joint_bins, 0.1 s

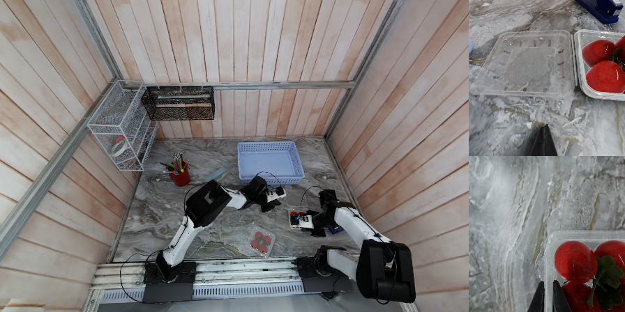R joints -8 65 27 -50 -21 -93, 148 -264 33, 6 35 -93, 100 -7 3, 10. L joints -50 133 75 22 34 20, 282 -178 13, 0 -86 -51, -100 -1 3, 0. Camera -125 51 900, 63 -2 -78, -3 -100 -1

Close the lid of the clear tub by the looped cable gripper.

128 127 128 128 128 128 20 128 129 128 130 128 128 0
